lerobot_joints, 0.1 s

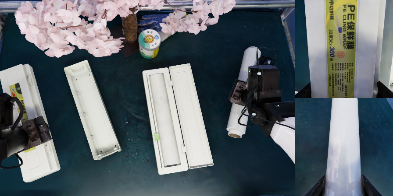R joints 4 90 56 -22 15 19, 385 -322 93, 54 -22 -81, -34 -94 3, 55. L joints 2 70 59 -61 -6 -18, 254 327 146, 30 11 -95, 35 -94 0, 86. Camera 151 3 769, 30 -1 -95, -3 -100 0
{"right_j1.pos": 4.3, "right_j2.pos": 89.8, "right_j3.pos": 56.0, "right_j4.pos": -21.9, "right_j5.pos": 14.7, "right_j6.pos": 18.7, "right_grip.pos": 56, "left_j1.pos": 2.0, "left_j2.pos": 70.2, "left_j3.pos": 59.2, "left_j4.pos": -60.5, "left_j5.pos": -5.5, "left_j6.pos": -18.4, "left_grip.pos": 89}

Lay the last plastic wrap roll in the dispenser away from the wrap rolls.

{"right_j1.pos": 4.4, "right_j2.pos": 87.7, "right_j3.pos": 58.3, "right_j4.pos": -22.1, "right_j5.pos": 15.6, "right_j6.pos": 18.7, "right_grip.pos": 14, "left_j1.pos": 2.0, "left_j2.pos": 70.2, "left_j3.pos": 59.2, "left_j4.pos": -60.5, "left_j5.pos": -5.5, "left_j6.pos": -18.4, "left_grip.pos": 47}
